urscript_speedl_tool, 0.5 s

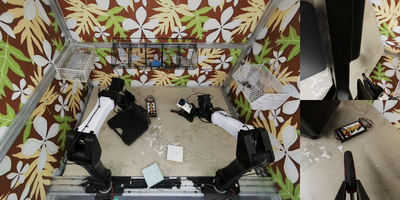R 194 753 501, -64 65 41, 46 -10 88, 18. L -97 674 523, 45 78 44, 56 -63 55, 31. Camera 883, 0 78 63, 100 0 0

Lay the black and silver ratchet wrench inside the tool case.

speedl(in_tool([0.072, -0.219, 0.049, -0.09, -0.02, 0.06]), a=5) # right
rq_move(255) # right
speedl(in_tool([0.000, 0.000, 0.000, 0.00, 0.00, 0.00]), a=5) # left
rq_move(172) # left
